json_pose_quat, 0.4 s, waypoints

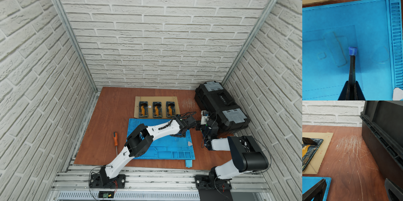R 382 -296 89, 93 -1 -37, 1 -100 6, 94. L 285 -118 52, 32 -7 -94, -13 -99 3, 9. Camera -123 71 894, 64 -1 -77, 1 -100 2
{"right": {"position": [0.382, -0.296, 0.089], "rotation": [0.020, 0.827, 0.019, 0.562], "gripper": 0.094}, "left": {"position": [0.285, -0.118, 0.052], "rotation": [0.024, 0.984, -0.064, 0.166], "gripper": 0.009}}

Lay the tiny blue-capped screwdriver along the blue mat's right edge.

{"left": {"position": [0.289, -0.108, 0.026], "rotation": [-0.009, 0.984, -0.007, 0.180], "gripper": 0.000}}
